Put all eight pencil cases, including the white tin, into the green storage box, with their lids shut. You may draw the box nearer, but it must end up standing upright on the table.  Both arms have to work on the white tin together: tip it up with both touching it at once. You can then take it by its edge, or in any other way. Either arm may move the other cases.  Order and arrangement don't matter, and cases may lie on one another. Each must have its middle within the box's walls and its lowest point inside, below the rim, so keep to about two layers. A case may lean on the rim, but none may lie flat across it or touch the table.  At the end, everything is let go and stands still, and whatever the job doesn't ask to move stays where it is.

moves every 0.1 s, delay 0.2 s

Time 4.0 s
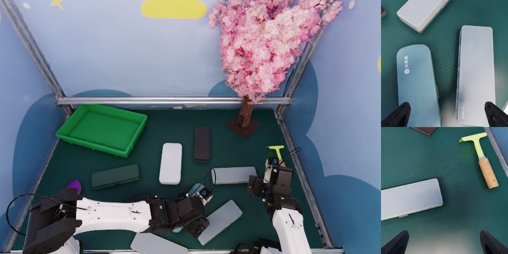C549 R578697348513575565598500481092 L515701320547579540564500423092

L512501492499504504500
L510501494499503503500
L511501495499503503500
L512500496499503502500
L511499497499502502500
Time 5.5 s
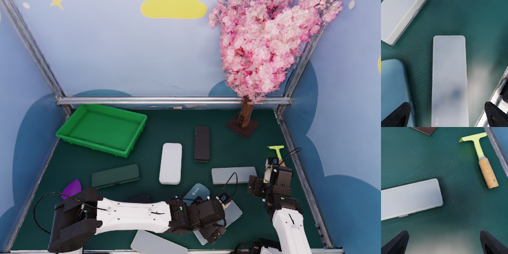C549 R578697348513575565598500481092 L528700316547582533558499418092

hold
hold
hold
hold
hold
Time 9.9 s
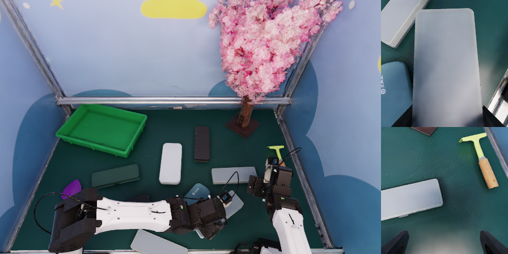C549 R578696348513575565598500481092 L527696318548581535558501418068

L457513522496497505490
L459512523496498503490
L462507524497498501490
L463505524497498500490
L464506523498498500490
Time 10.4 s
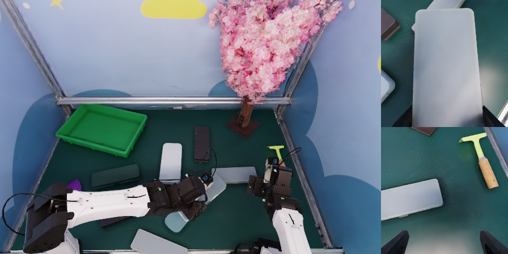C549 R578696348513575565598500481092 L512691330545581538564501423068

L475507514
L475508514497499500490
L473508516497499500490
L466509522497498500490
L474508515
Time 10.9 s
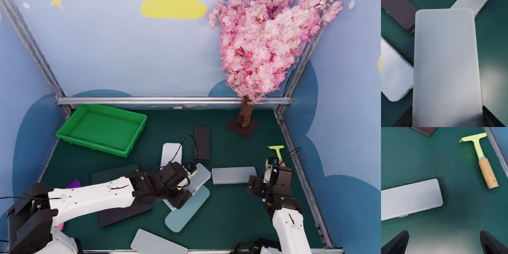C549 R578696348513575565598500481092 L499690339542581541568501427068

L475508514497499500490
L473508514497499500490
L465509520497498500490
L472509514497499500490
L474509513496500500490
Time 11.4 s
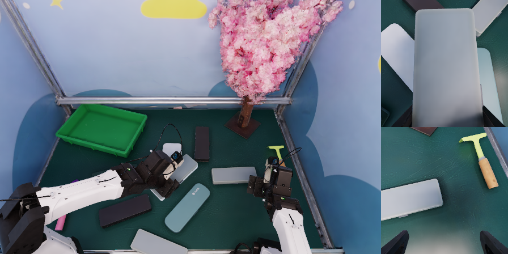C549 R578696348513575565598500481092 L487690348539581543572502431068

L474509513496500500490
L466510518496498500490
L473510512496499500490
L476510511495500500490
L476510514495500500490
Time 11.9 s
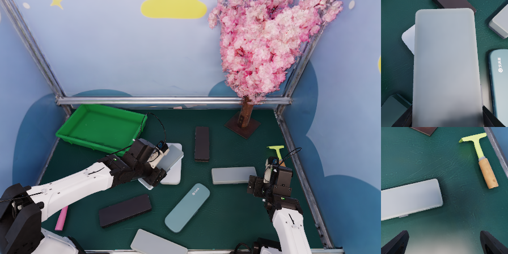C549 R578696348513575565598500481092 L474689358535581547577503436068

L470509521495498499490
L478508518495499499490
L481507518496500499490
L480508519495500498490
L471509523495498498490
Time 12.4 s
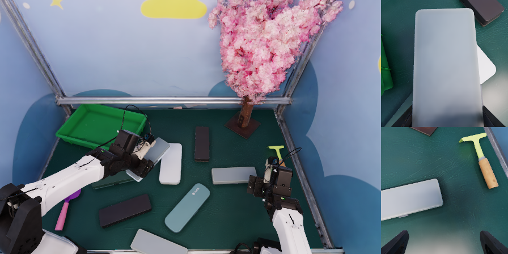C549 R578696348513575565598500481092 L463689366532582548581503441068

L478510517495499498490
L479510516496500498490
L479509518496500498490
L472509523495498498490
L478509519496499498490
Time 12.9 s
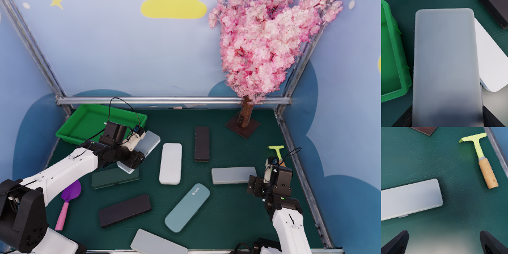C549 R578696348513575565598500481092 L452688374529582550584503445068

L479509517496500497490
L478510517495500497490
L472509523495498497490
L479510518495499497490
L480511516495499496490
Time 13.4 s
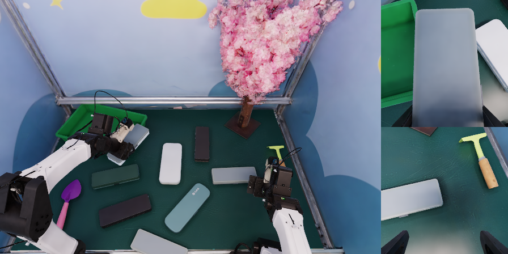C549 R578696348513575565598500481092 L439687383525582551587504451068

L478511517495499496490
L471511522496497496490
L478511517496498496490
L479511516496499496490
L478511518495499495490
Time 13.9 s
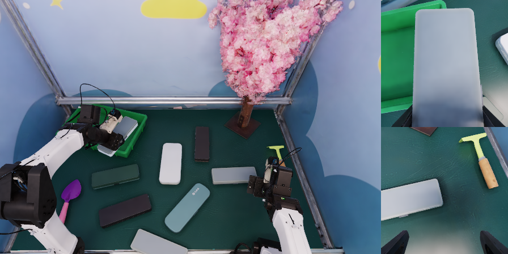C549 R578696348513575565598500481092 L427686393521582553590504457068

L471511524496498495490
L478513517496498495490
L479514515495499495490
L479513516495499495490
L472512523496498495490
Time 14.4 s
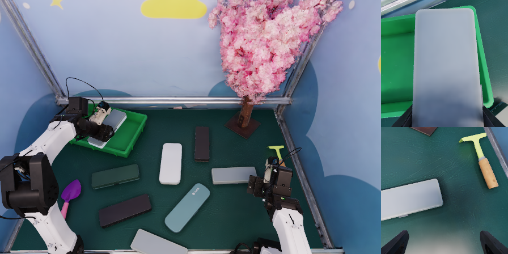C549 R578696348513575565598500481092 L415685401518582554593504463068

L477514516496498495490
L479517516495498495490
L482519516495499495490
L480518520496499495490
L480520516496498495490
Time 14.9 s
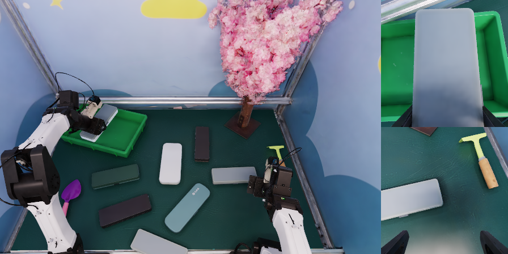C549 R578696348513575565598500481092 L405684409515582555595504468068

L484519511496499495490
L491522509496500495490
L495524508497500495490
L496526507497500495490
L496525506497500495490
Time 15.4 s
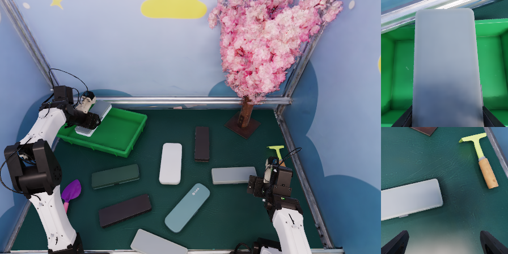C549 R578696348513575565598500481092 L397685416513582556596505471068

L495523508498500495490
L494521509499500495490
L494520510500500495490
L496519509500500495490
L498518507500500495490
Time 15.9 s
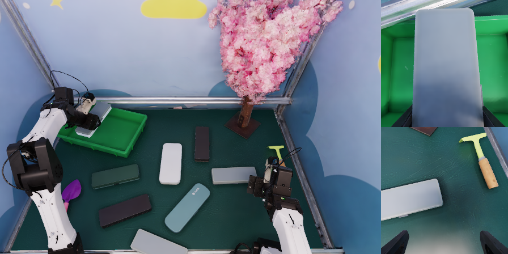C549 R578696348513575565598500481092 L395688417513583555596504472068

L500516506500501495490
L500515505499501495490
L500516504499501495490
L500516503499501495490
L500515502498501496490
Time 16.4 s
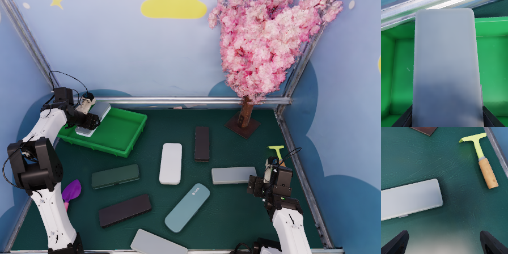C549 R578696348513575565598500481092 L395689418512582556596504473068

L501511501499500497490
L502505500
hold
hold
L501501498
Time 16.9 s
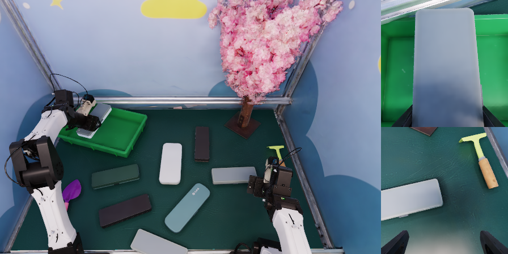C549 R578696348513575565598500481092 L394693419516582555596501472068

L501501497
L501501497
L501500498
L500498499
L500497500
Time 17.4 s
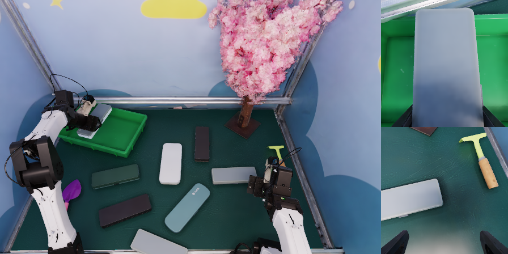C549 R578696348513575565598500481092 L395694419516582555596500472068

L500497500
L500497500
L504505511501501501490
L508512522503502501490
L506527523502502501490
L505541520
L503538512
L498539507
L496540505
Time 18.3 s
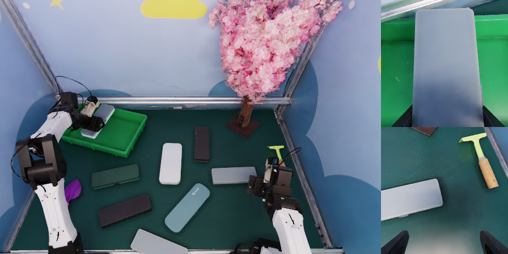C549 R578696348513575565598500481092 L396700424517581556596500471068

L496545504
L498547502499500500490
L499541501
L499527502
L499516502500500501490
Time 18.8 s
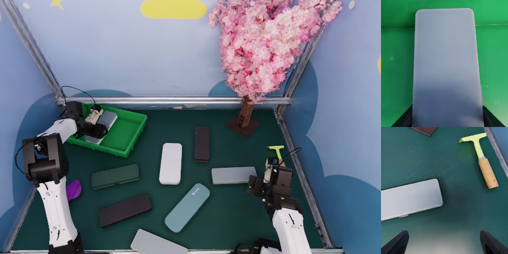C549 R578696348513575565598500481092 L396713424517582555596500471068

L499510503
L499511501
L499511500
L499512500
L499512500
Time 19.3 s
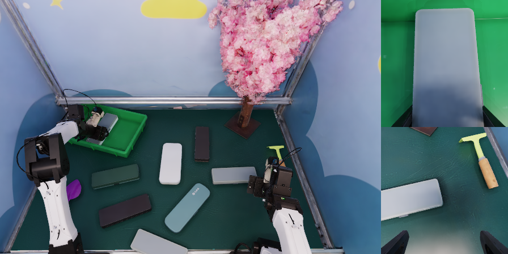C549 R578696348513575565598500481092 L396716424517581556596500471068

L499512500
L499511499498500500514
L500509499498500500513
L499505499499500500509
L500505499
L501491492497500499500
L502477486495500498500
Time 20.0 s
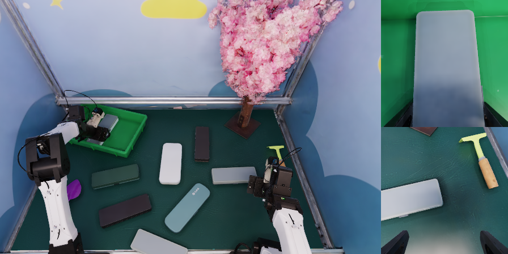C549 R578696348513575565598500481092 L396717425517581556596500471080

L502477486495500498500
L502478487496500498500
L501479491
L501479494
L500479495
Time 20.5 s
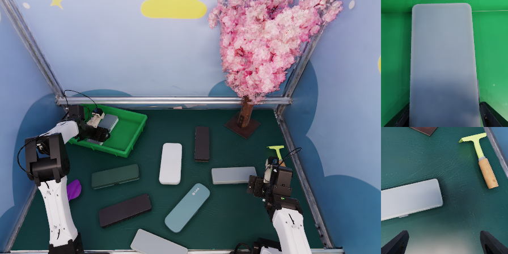C549 R578696348513575565598500481092 L396717423517583552596498471080

L500479495
L500479498
L499481502504500499500
L499486504504500499500
L500493504
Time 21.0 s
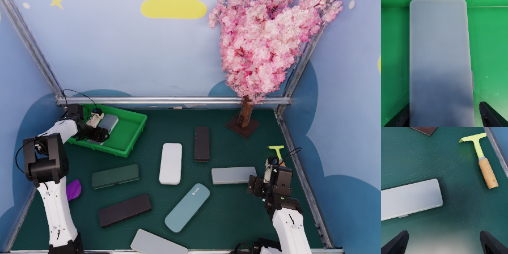C549 R578696348513575565598500481092 L397715420518585550596497471080

L500499503
L500501503
L500501503
L500501503
L500502502
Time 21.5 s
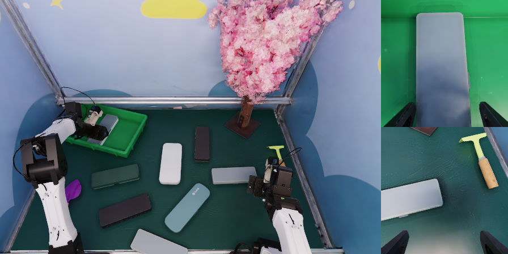C549 R578696348513575565598500481092 L396711421519583552596497471080

L500502501
L500502501
L500503500
L500503500
L500503500
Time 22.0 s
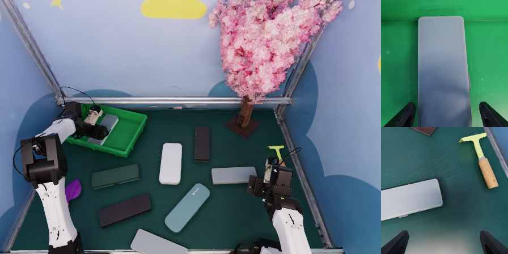C549 R578696348513575565598500481092 L396711421519583553596497471080

L501478500499501501500
L501453500
L511436491501507502500
L522431479501512502500
L531449463500517502513
L534464458501519502513
L535482456500520501507
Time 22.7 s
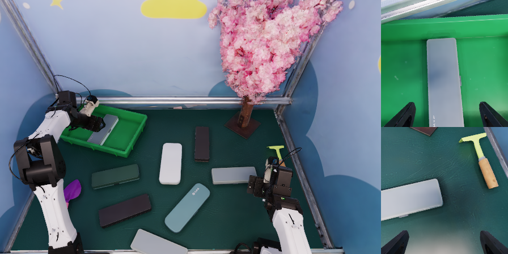C549 R578696348513575565598500481092 L397693421520581555594500467083

L534498453498520501500
L532503455499519501500
L532504454500519501500
L525499469501515501500
L524497472503515501500
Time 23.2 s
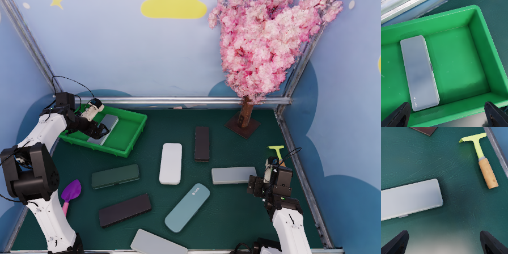C549 R578696348513575565598500481092 L408687405530581550586500448092

L525501469502515501500
L529507458500517501500
L525504466500514501500
L524503467501514500500
L524504464500515500500
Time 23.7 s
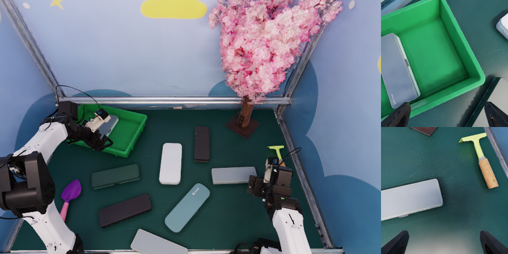C549 R578696348513575565598500481092 L416687393537581545576501435092

L527508456499517500500
L524506464499514500500
L525506462499515500500
L525508459498515500500
L527510452497516500500
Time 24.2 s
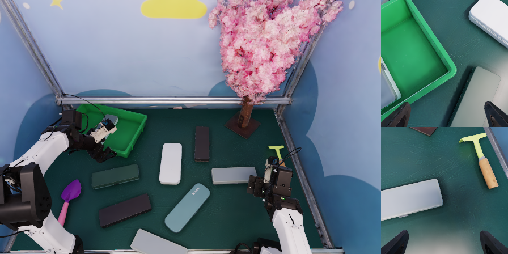C549 R578696348513575565598500481092 L424688382543581540566502425092

L523508460497514500500
L523507460497514499500
L524509458497515499500
L527512450497516499500
L522509459497513499500
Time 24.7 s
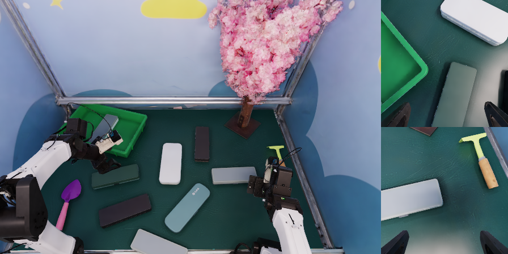C549 R578696348513575565598500481092 L431690370548581533554503416092

L521508460497513499500
L522508459497514500500
L526511450496516500500
L520509459496513500500
L519509460497513499500
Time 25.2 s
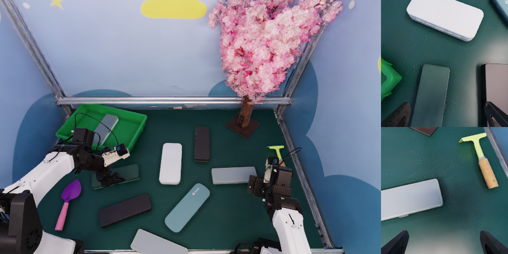C549 R578696348513575565598500481092 L440692357552581525540503408092

L520511458496513500500
L524513450496515500500
L518509462497512500500
L516509463497511500500
L518510461497512500500
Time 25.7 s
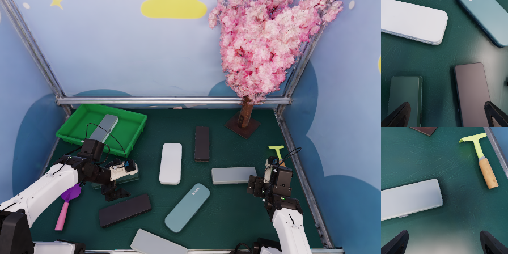C549 R578696348513575565598500481092 L448694343555582517525503403092

L522512454497513500500
L523511453497514500500
L522511456497513500500
L522512456497512501500
L513511468497508502500
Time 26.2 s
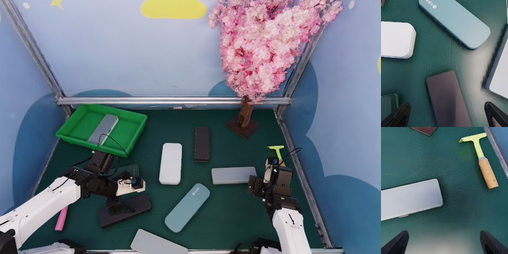C549 R578696348513575565598500481092 L457695330558581508508504400092

L513510469497507502500
L514511469498507502500
L519513460498511502500
L511512470498507503500
L510511472498506503500
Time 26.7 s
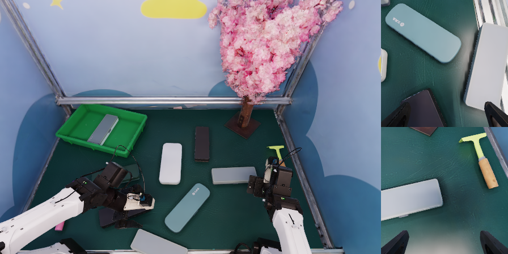C549 R578696348513575565598500481092 L467697316560580497491503400092

L510512472498506504500
L511513467498509504500
L508513472498507504500
L504513481499504504500
L501513484499503505500
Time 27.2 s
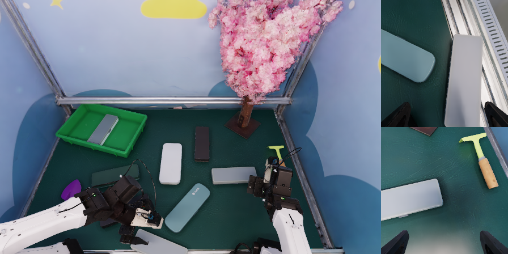C549 R578696348513575565598500481092 L474698304558580487477502403092

L500513486499503505500
L499514486499504505500
L498513488499503504500
L498513489499503504500
L497513489499503504500
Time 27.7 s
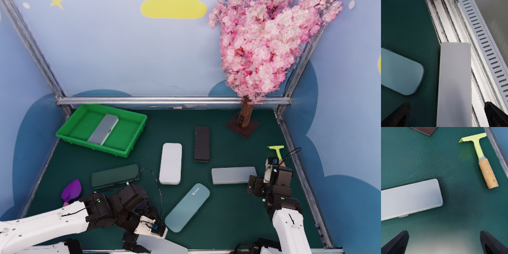C549 R578696348513575565598500481092 L477698298557580483470501405092

L497513489500503504500
L496513489500503505500
L495513492500502505500
L494513495499501505500
L493512497499500504500
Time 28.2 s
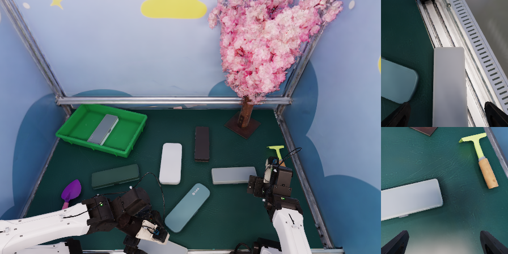C549 R578696348513575565598500481092 L479699295557580481466502406092

L493511497500500504500
L493511497500500504500
L493511497500500504500
L494509498500500504500
L496506498
